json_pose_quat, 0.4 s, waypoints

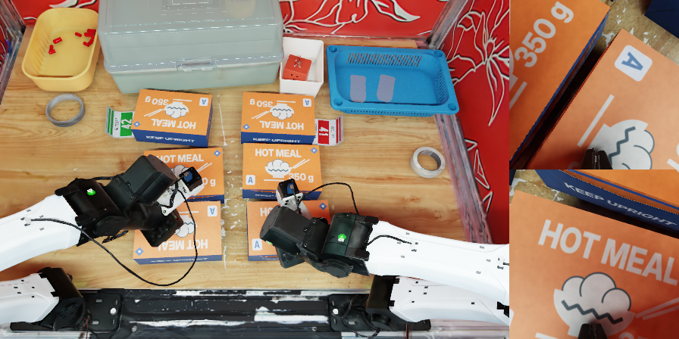R 133 -124 74, 44 15 -89, 33 -95 0, 0. L 169 107 74, 28 -34 -90, -79 -61 -1, 0. Camera -128 -16 852, 47 -4 -88, -1 -100 5
{"right": {"position": [0.133, -0.124, 0.074], "rotation": [0.041, -0.958, -0.161, -0.234], "gripper": 0.000}, "left": {"position": [0.169, 0.107, 0.074], "rotation": [0.096, 0.874, -0.429, 0.206], "gripper": 0.000}}

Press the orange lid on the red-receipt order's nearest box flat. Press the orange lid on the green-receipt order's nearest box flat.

{"right": {"position": [0.136, -0.129, 0.088], "rotation": [0.045, -0.952, -0.186, -0.237], "gripper": 0.006}, "left": {"position": [0.179, 0.100, 0.087], "rotation": [0.108, 0.875, -0.422, 0.212]}}
